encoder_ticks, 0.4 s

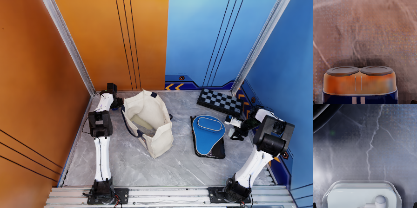R joints -29 119 83 -55 -16 -89, 350 -449 21, 14 26 -96, 86 -51 -1, 96. L joints 6 151 135 -53 -5 -14, 583 372 16, 35 13 -93, 34 -94 -1, 85. Camera -136 55 879, 65 0 -76, -1 -100 -1
1718,3403,2991,1423,1861,1035,96,2111,3762,3578,1445,1986,1890,85

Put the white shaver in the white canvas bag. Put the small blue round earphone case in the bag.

1718,3404,2976,1438,1859,1034,96,2117,3764,3572,1466,1984,1894,86
